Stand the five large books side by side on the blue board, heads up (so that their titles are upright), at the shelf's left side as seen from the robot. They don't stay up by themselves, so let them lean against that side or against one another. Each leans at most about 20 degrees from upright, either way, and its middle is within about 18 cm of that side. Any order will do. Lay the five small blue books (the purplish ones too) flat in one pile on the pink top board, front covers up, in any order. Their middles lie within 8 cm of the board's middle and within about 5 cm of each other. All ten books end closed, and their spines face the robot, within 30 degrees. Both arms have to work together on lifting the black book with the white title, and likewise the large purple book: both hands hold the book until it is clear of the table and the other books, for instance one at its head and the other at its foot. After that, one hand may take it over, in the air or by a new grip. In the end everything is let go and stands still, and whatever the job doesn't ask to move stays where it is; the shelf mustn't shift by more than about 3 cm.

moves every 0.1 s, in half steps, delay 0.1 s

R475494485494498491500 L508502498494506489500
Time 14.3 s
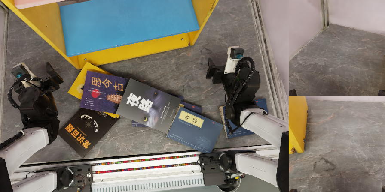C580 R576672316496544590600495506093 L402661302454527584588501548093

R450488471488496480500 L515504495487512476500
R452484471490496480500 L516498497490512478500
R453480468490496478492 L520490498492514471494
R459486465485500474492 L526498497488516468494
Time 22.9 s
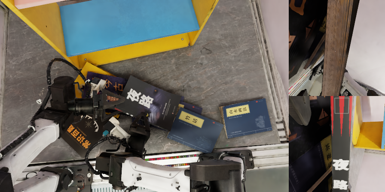C580 R500666261519544588523411540012 L482663270595529509523411540068

R502508498 L512510510504494501500
R502508498 L507510507504496501491
R502506498 L501510506505496503492
R502506498 L497510505505496503475
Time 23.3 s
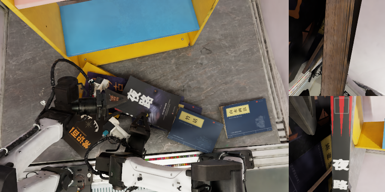C580 R500666261519545587523411540012 L484663271595529509523411540062

R502506498 L496512503505496503479
R502506498 L496512501504496501469
R502506498 L496512501504496501479
R502506498 L496512501504496501470
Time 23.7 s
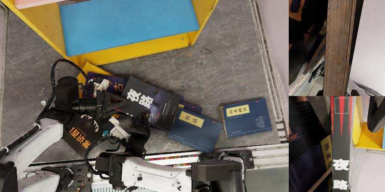C580 R500666261519545587523412540012 L484665271595529510523412541025

R502504498 L499502504508498500481
R500506498 L499496506508498500489
R499506496 L499498506504496499490
R500506498 L499498506504498499490
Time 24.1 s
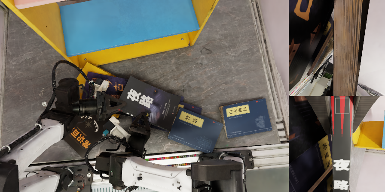C580 R500666262519544588524411540012 L484666270595530510524411540012

R500506498 L499498506
R500506498 L499498506
R500506498 L499498504
R500506498 L499498504
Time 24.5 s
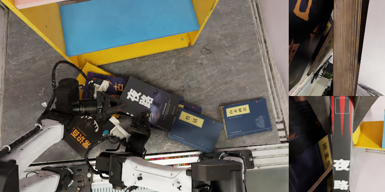C580 R500666262519544588524411540012 L484666270595530510523411539012

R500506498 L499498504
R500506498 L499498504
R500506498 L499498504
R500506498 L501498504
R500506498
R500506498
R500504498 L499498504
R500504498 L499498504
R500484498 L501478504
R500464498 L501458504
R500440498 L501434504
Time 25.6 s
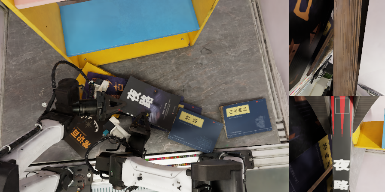C580 R500666262519544588523411540011 L484666270595529510523411539012

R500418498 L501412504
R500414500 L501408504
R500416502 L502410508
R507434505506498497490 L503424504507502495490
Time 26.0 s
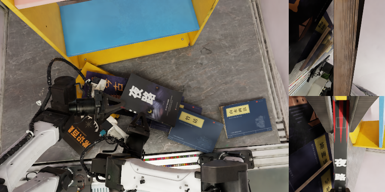C580 R499661259520551584525415546000 L484656272594531513524412540000

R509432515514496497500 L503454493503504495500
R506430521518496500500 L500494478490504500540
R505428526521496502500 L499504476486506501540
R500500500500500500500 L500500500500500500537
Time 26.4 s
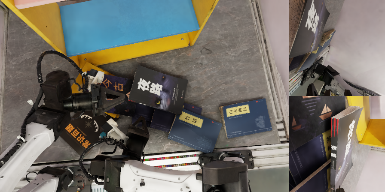C580 R500661258521554581522416550000 L484650274595529515522409535040

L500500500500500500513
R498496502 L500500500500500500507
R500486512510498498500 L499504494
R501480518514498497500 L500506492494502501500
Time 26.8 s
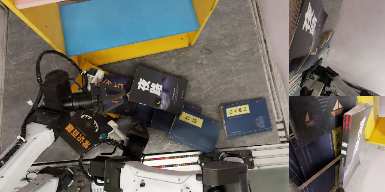C580 R500664255521560577524420555000 L484649275595528517521408533052

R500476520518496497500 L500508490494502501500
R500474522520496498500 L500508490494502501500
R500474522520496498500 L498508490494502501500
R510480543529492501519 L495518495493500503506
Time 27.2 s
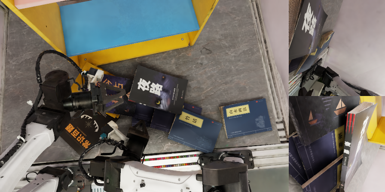C580 R500664255521561577524421556000 L484649275595528517521408533052

R519488557533488502519 L489526498491498506506
R519490557534488506515 L490528500493496505500
R507476558531488514526 L487530505493494507508
R493468550532486520526 L485532507495494507508
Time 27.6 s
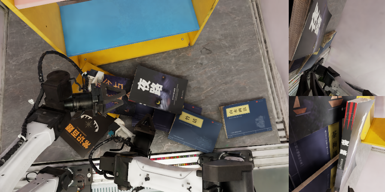C580 R505668261520552583518415549031 L484651275594530517523410536061

R492468544530488517514 L485534505495494507500
R491470538527488515507 L485534505495494507500
R489472537525490515506 L486530501495494507500
R492472534525492513500 L486530501493494507500
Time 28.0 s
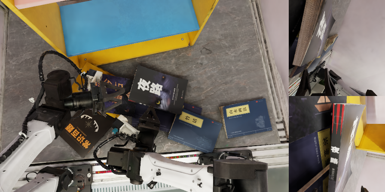C580 R507668265514547587518412544049 L482653276593532518524410537065

R489468529523494514500 L487528498495496505500
R491468526523494514500 L487528498493496505500
R495468525525494513500 L487528496495496505500
R497466527523496514500 L489528496495496505500
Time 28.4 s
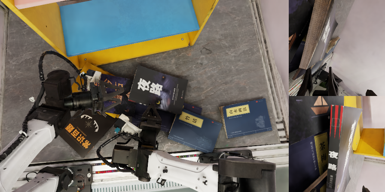C580 R507669267509542590517410541050 L481656277592534520525411539065

R492464524521500512500 L489524496495498505500
R489462518519502513500 L491520496494498503500
R491464514516502511500 L493516495
R494466513514502511500 L493514495
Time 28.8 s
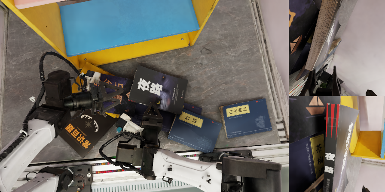C580 R507669269507540591517409538050 L481657277591536520525412540065

R494468511514502509500 L495514495
R496468511514504509500 L495514495
R498472511512504508500 L495512495
R500478508507502507500 L495510497
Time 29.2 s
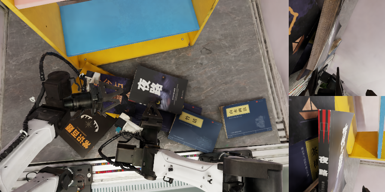C580 R507667269506536593519408534050 L480658277591536520526413541065

R499486504505502507500 L498506498
R498492502
hold
R500506498
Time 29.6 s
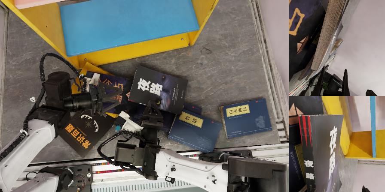C580 R507664270506534594522408532050 L480659276591537520526413542065

R500506498
R500506498
R500506498
R500506498
R500506498
R502506500
R502506500
R502506500
R503520507
R505532515
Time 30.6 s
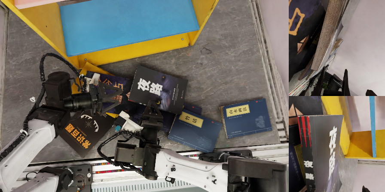C580 R507664270506534594523408531050 L480659276591537520526413542065

R511528545
R513514569
R504500560
R486490535497494507500
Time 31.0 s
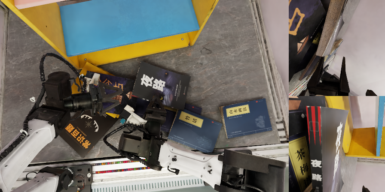C580 R513670279512533594519407531050 L480659276591537520526413542065

R474482511498490509500
R473486499496490509489
R478490494496492509489
R480492492494494509478
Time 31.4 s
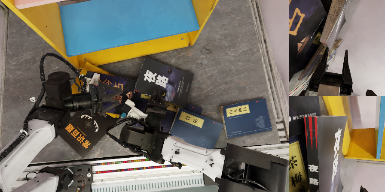C580 R511669280510533594519407531043 L480659276591537520526413542065

R480492490494494509484
R477490488492494510478
R475486487490494510486
R476478490490494512482 L516518509
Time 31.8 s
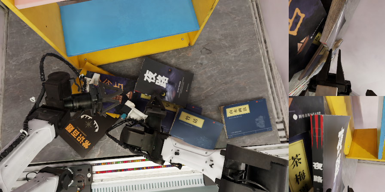C580 R511670279510535593518407533012 L480659276591537520526413542065

R476472492490494512489 L532538516
R478472494492494512500 L547542523
R479476496494496511500 L554526524
R479482496496496511500 L548502529512496498500
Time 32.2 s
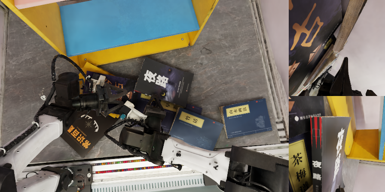C580 R511669279509537592519408535000 L484666277590539517528415546065

R481484496496496511500 L532488528514496497500
R479484496496496511500 L526488530511496496500
R479484496496496511500 L526490528509496496500
R481484498498496511500 L527492525507496497500
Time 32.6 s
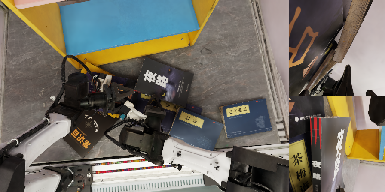C580 R510668279508538592520409536000 L489669278590539518528415544065

R487488498500496508500 L527488523509498496500
R494494499 L525486526509498496500
R496500499 L525486524507498497500
L518488521506498497494
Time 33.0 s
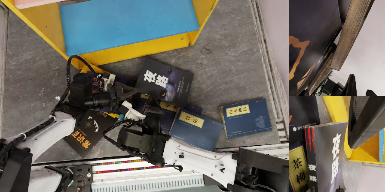C580 R508666278505539592523410537000 L492670280590538519528414543065

L511490516506496497494
L507490515506496497476
R504504501 L507490513506498497480
R504504501 L506492509504498497469
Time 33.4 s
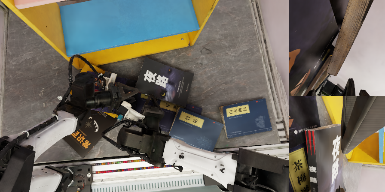C580 R508666278504539592524410537000 L493670280590538520527414543040

R506504499 L505494507504498499479
R506504499 L505494507504498499470
R506504499 L505496507504498499481
R504502501 L505496505504500497495
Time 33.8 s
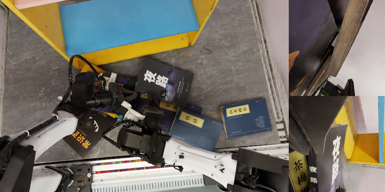C580 R508666278504539592523410537000 L493670280590538520527414543000

R504502501 L505494505
L505494505
L505494505
L505494505
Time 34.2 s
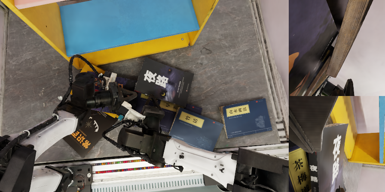C580 R508667278505539592523410537000 L493670281590538520527414542000

L505494503
L505494503
L502496502
hold
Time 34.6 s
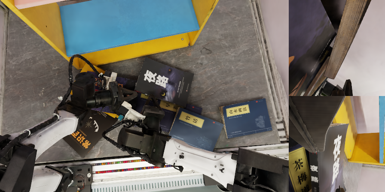C580 R508667278505539592523410537000 L493670281591537521526413542000

hold
hold
R496500491 L480488500
R494500481 L457478500
R495508483496506499517 L435466500500500500518
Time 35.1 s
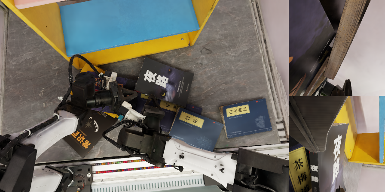C580 R508667278505539592522410537000 L492670281591537520526413542000

R494512489496512499517 L425458502502500500518
R494514499494514499513 L435458498502504500514
R498518500493516497520 L450462495502508500534
R502518502493514495520 L462466491502510500533
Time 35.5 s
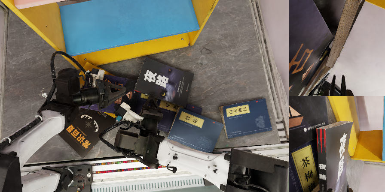C580 R507668277508541591523411539021 L482666283590538523525413543026

R501518504493514497511 L467468490502508500517
R503518504493512497500 L471470489504508497500
R502518502493510497500 L476472490504506497500
R501516504493508497500 L480472492504506497500
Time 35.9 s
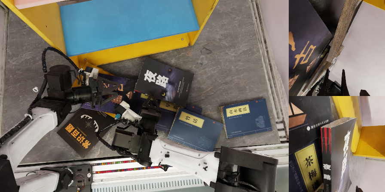C580 R507670277514543589524411539037 L476664284590538522526414544051

R499516506493510497513 L482470493504506497505
R500518510493510497513 L483468495506504497505
R500520512491512498507 L483468495506504497500
R502518510493510497500 L489470494506504497500
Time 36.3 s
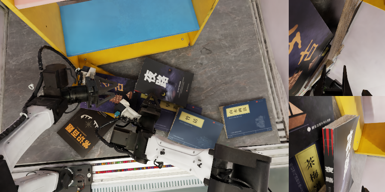C580 R507671278517544588525412540049 L475663284590539521527414544055

R501514504494506499500 L493472495506504497500
R500510500 L495474495506504497500
R498510500 L495474495506502497500
R500508500 L495474495506502497500
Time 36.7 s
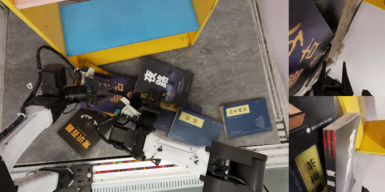C580 R508672279519546587526412540049 L474663283590539520527414544055

R500508500 L495472497505502495500
R498506500 L495478497506502497500
R498506500 L498488498
L500496498
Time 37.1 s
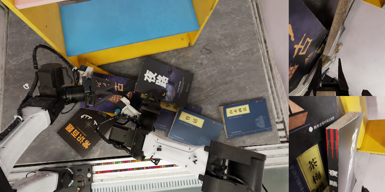C580 R508673278520547586526413541049 L473660283591537521526413541055

hold
hold
hold
hold
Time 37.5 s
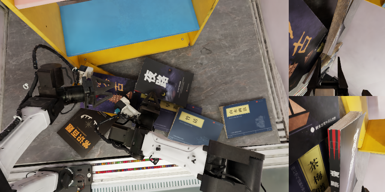C580 R508673279520547586526413542049 L473660283591537520526413541055

R502502510
R506504519
R510504533
R512504539
R513504536
R510500533
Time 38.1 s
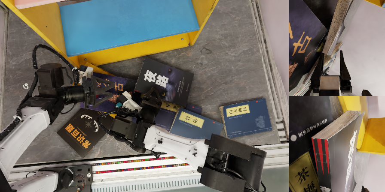C580 R510675285523547585527413541049 L473660283591537520526413541055

R504494520
R500492508
R496490499502496502489
R495490495502496502489
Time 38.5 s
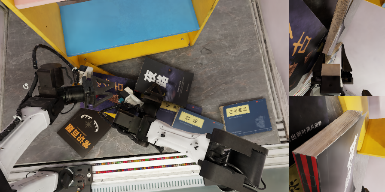C580 R511675287523547585525413542047 L473660283591537520526413541055

R495490493504496501478
R497490494504498501483
R497488494506498501478
R495488495508498500487
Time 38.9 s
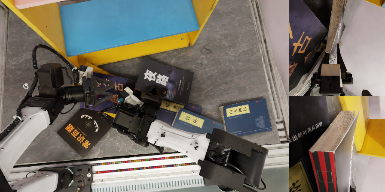C580 R511675287523548585525413542020 L473660283591537520526413541055

R498478498508498500485
R498474500507500503488
R502476491504494509489
R509474482503490514490
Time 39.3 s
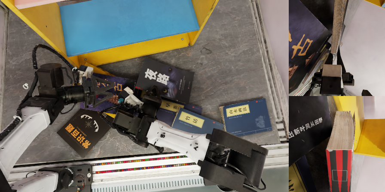C580 R511674288524544587522411539012 L473660283591537520526413541055

R514472477504486520490
R512474475504484520490
R504478479506484519490
R499482482505486517490
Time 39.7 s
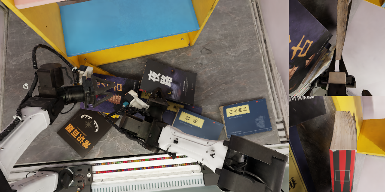C580 R515671285517544588524412540012 L473660283591537520526413541055

R497482484505488515490
R497482486505488515490
R499480484503488518490
R499480486503488518490
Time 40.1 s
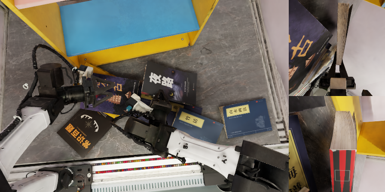C580 R517670283512544589525412540012 L473660283591537520526413541055

R496482489503492516490
R490486492504494511490
R489488494504494509490
R489488494504494509490
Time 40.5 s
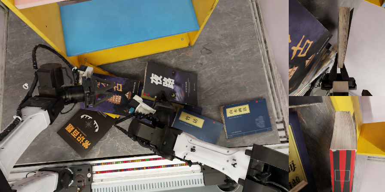C580 R518669282509545589526412541012 L473660283591537520526413541055

R489488494504496511490
R489488496504496511490
R490488500504498511490
R492490502504500509490
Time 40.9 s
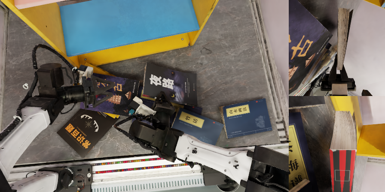C580 R517669281507544589526413541012 L473660283591537520526413541055

R494492501503500506490
R496496501
hold
hold
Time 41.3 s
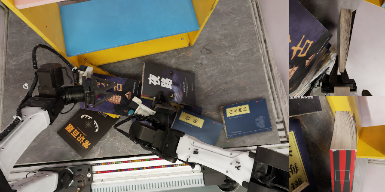C580 R516668281505543590528413540012 L473660283591537520526413541055

hold
R502502502 L529502501496508499500
R502504502 L555506501493516497500
R502508502 L578510503491522496508
R502512502 L590522501487526496508
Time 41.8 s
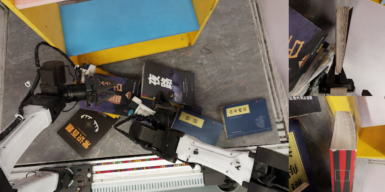C580 R516668281505543590529413540012 L477658284592536517527412539057

R504512499 L587526499485524497508
R504512499 L586522500487524496500
R504514499 L559518499489516496500
R504514499 L552522496491510498500
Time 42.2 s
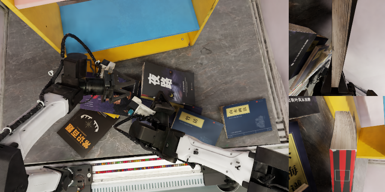C580 R516668281504542590530413539012 L491660285593535504531413539066

R504514499 L548528495491506498500
R504512499 L551532498494504499500
R504512499 L540530498
R504512499 L531526502
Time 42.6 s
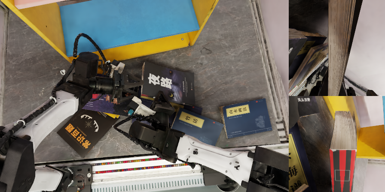C580 R516668281505542591530413539012 L499662284594534499532414540066

R504512499 L527522505
R504510499 L529526503
R504508499 L529528501
R504508499 L527528501
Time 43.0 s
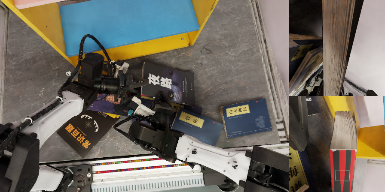C580 R516668281505541591529412538012 L502663284594534500531414540066

R504508497 L525526501
R504508497 L518524500496500501493
R504508497 L512524500496500501493
R504508497 L507524497496500501475
